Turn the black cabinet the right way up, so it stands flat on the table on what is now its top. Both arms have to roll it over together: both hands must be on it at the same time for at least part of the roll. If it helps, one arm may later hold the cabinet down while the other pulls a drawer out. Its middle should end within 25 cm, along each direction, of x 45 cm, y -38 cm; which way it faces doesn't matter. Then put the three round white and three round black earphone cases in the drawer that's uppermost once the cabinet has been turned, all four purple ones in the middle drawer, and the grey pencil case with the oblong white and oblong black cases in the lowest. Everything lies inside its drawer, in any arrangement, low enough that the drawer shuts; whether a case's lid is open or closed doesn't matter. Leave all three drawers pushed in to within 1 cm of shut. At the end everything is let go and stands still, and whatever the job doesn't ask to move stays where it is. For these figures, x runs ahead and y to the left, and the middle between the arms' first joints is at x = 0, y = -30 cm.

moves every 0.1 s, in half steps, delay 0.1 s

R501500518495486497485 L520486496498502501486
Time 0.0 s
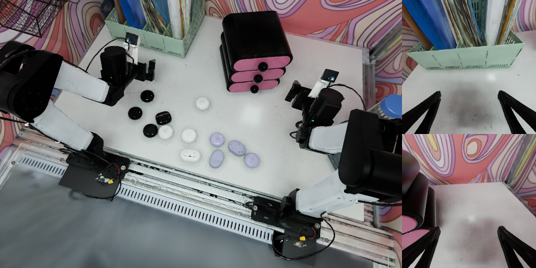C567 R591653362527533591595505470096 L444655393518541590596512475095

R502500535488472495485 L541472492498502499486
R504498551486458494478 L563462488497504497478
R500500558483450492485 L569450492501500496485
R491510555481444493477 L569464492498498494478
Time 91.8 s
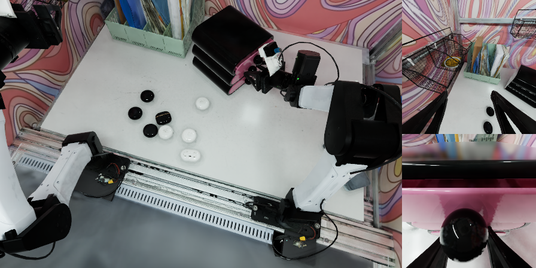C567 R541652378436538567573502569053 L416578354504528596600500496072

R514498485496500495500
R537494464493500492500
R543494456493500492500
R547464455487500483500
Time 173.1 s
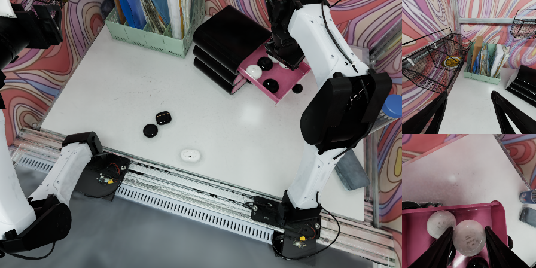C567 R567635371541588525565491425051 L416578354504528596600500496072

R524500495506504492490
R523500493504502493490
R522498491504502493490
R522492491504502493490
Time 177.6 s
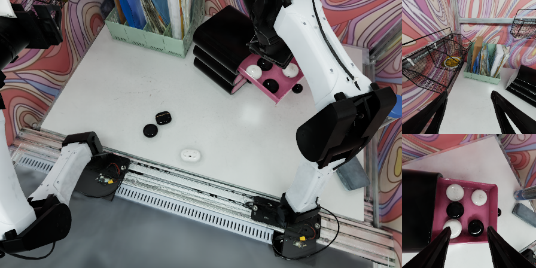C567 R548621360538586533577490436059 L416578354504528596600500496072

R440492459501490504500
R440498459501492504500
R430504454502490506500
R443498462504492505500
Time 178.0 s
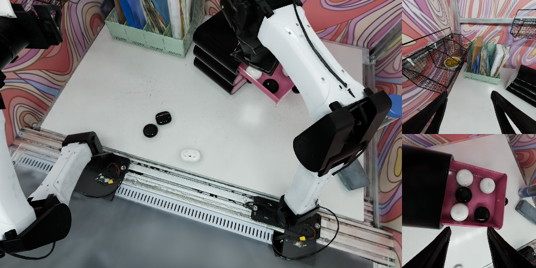C567 R540622356536587535581490442059 L416578354504528596600500496072

R442500467504492505500
R437502470506490507500
R426510467506488507500
R440506472506490507500
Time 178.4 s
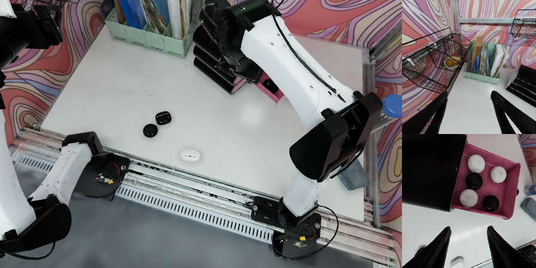C567 R529625351533587537585490448059 L416578354504528596600500496072

R439506476506492507505
R437508477506492507505
R428516473504488507500
R441516476502490506500
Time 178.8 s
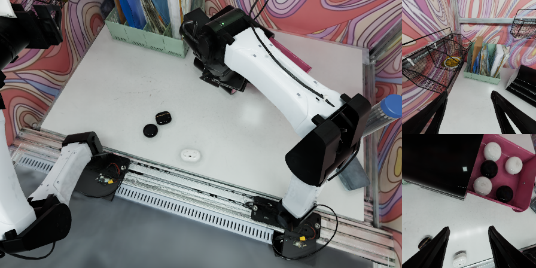C567 R519627348528587541589492455064 L416578354504528596600500496072

R439522478501490504500
R436528479501490504500
R424538474499488504500
R438538479498492501500
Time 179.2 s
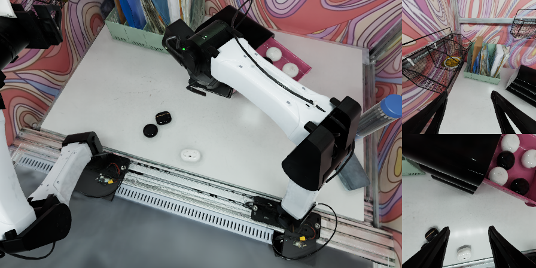C567 R508629344522587545593495464064 L416578354504528596600500496072

R436540479498492501500
R434540480499490502500
R422540475499488502500
R438532479499490502500
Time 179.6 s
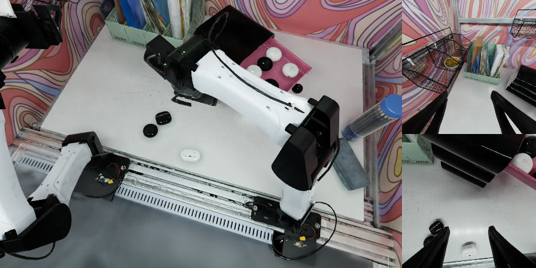C567 R499634341519587545595495469064 L416578354504528596600500496072

R433532478499490502506
R430530481499490504506
R417532478500486506500
R432524482502490506500
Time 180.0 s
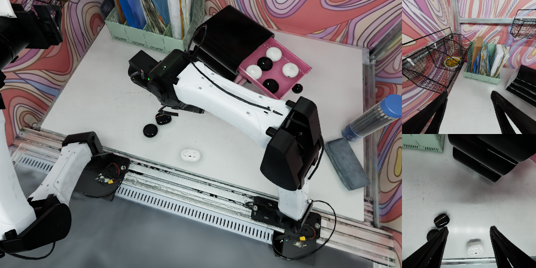C567 R488640337515587546597495478069 L416578354504528596600500496072

R429524479500488506500
R425524480502488506500
R412530478502486506500
R432526480499488504500
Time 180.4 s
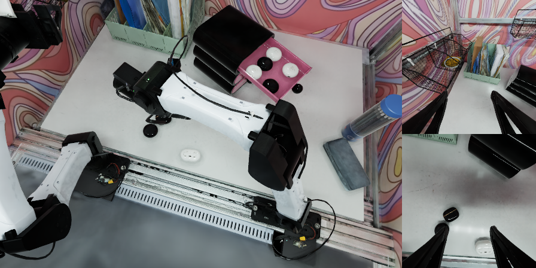C567 R479643335511587547599496484069 L416578354504528596600500496072

R431528478499488502500
R429528479499488504500
R421530479501486504500
R435530477499486502500
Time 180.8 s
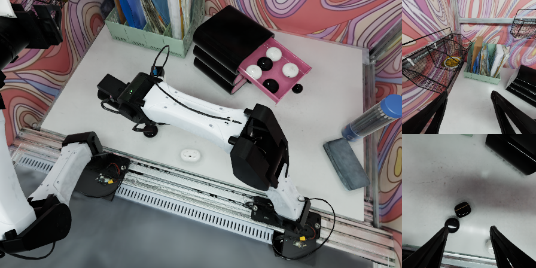C567 R467648332506587548600498491069 L416578354504528596600500496072

R443532477498486501500
R454528484499488502500
R457526488501490502500
R461524488501492502500
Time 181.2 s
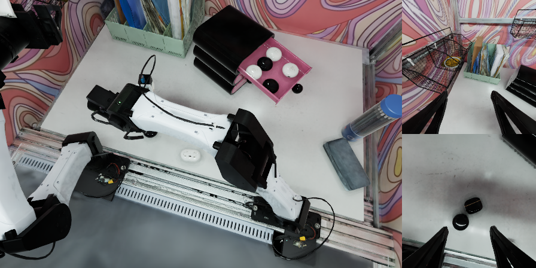C567 R461652329503588548600499496069 L416578354504528596600500496072

R463522488498492501500
R467518487498492501500
R474514491498494501500
R483518490
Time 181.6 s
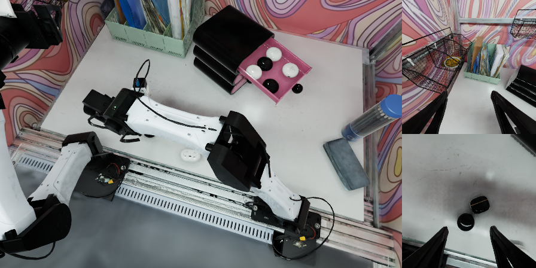C567 R458654329501588548600499499069 L416578354504528596600500496072

R485522490500494500500
R485526490
R488528489
R493522490
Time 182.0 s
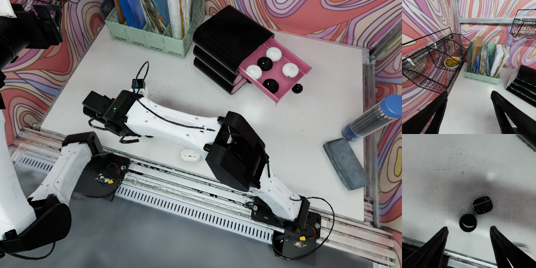C567 R456656329500587549600500500069 L416578354504528596600500496072

R493520490
R495518489
R497518488
R497518488
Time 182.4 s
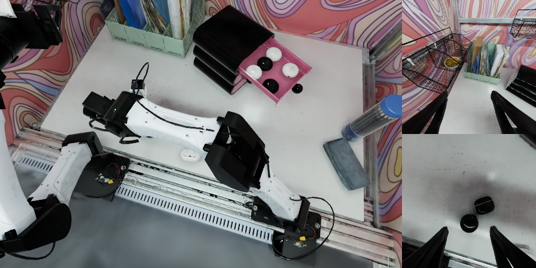C567 R456656329499587549600501501069 L416578354504528596600500496072

R499518490
R500516494
R501510498
hold
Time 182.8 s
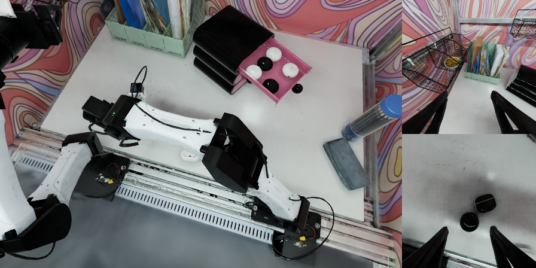C567 R455658327500588548600499502069 L416578354504528596600500496072

hold
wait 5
R499514496
R497530488
R499544490
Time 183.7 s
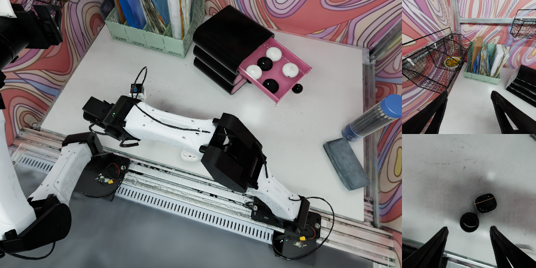C567 R455659327500588548600499502069 L416578354504528596600500496072

R496548493
R493544498
R492544502
R492540502
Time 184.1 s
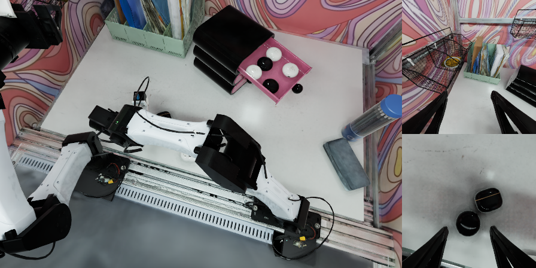C567 R456668326501588547600497503069 L416578354504528596600500496072

R492536502
R494530502
R494526502
R496520501
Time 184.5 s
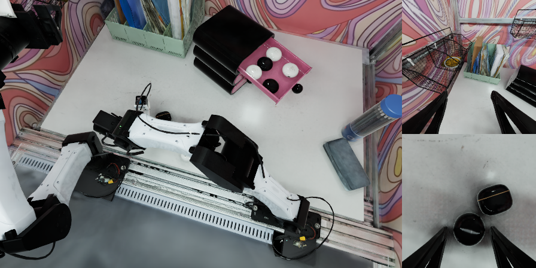C567 R456673326500588548600498503069 L416578354504528596600500496072

R496514501
R498512499501502502470
R501512498500502500470
R503510497500502500484
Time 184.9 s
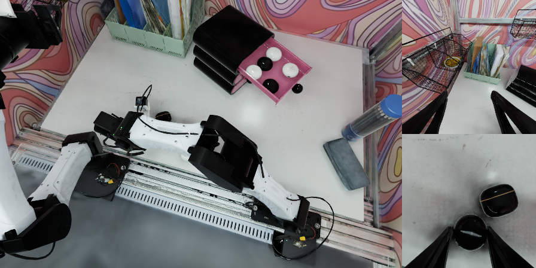C567 R455673326499588548600500503053 L416578354504528596600500496072

R505510496499502498489
R511486501500504500483
R518462503500506500483
R525438507501508502476
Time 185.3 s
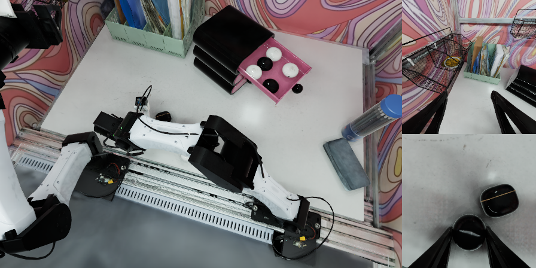C567 R455673326499587549600500503051 L416578354504528596600500496072

R528416509501508504476
R523416508502506506476
R512422511505506509490
R503434512505506511490
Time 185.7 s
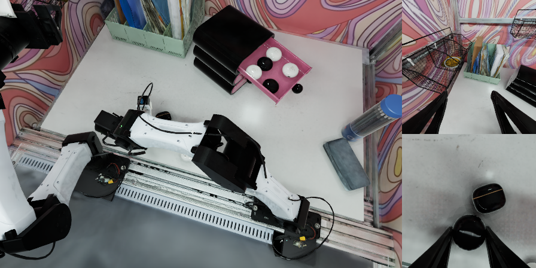C567 R458670325502588547600497502051 L416578354504528596600500496072

R501446510505506509490
R501450510505504509490
R499450511505504509490
R497452511505504509490
